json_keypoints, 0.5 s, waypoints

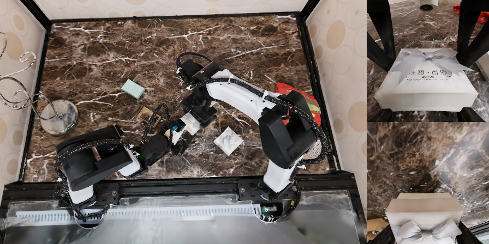R 250 -66 63, -17 17 -97, -75 -67 2, 75. L 221 -34 25, 60 -70 -39, -76 -65 1, 73. Camera 4 -27 811, 30 0 -95, -3 -100 -1
{"right": {"points": [270.5, -86.0, 179.0, 285.0, -34.2, 61.8, 214.3, -97.3, 63.4]}, "left": {"points": [149.1, 50.6, 71.8, 185.6, -63.7, 25.4, 255.9, -3.4, 24.7]}}

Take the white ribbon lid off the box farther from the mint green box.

{"right": {"points": [270.8, -87.3, 183.9, 284.7, -36.5, 66.6, 216.0, -97.6, 68.1]}, "left": {"points": [148.9, 50.5, 72.0, 188.7, -60.9, 25.4, 252.6, -6.0, 24.8]}}
